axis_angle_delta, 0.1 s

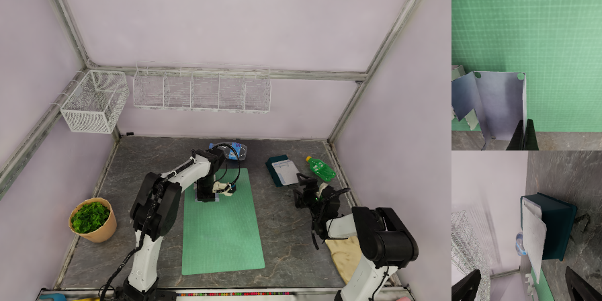R 455 -224 91, 90 34 -26, -25 -9 -97, 92. L 356 155 65, -2 1 -100, -99 -15 2, 1. Camera -95 85 881, 66 1 -75, 7 -100 6

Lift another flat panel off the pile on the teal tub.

right gripper: 9.2
left position: 1.1 0.3 -0.4; rotation: 0.38 -0.44 0.81 0.9; gripper: 0.0
